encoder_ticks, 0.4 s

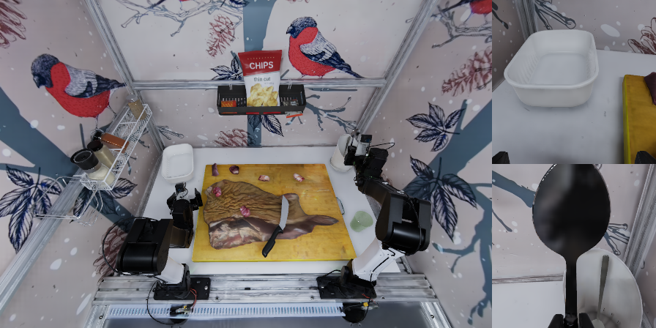R joints -17 100 61 28 -12 -2, 513 -418 223, 98 -5 -20, -6 -100 0, 10. L joints 0 87 12 61 -15 -3, 357 340 106, 94 25 -24, 25 -97 -3, 85. Camera -126 62 876, 65 0 -76, -1 -100 -1
1854,3184,2738,2362,1909,2023,10,2050,3040,2187,2742,1874,2011,85

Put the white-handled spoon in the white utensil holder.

1842,3257,2821,2337,1889,2020,0,2050,3040,2187,2742,1874,2011,85
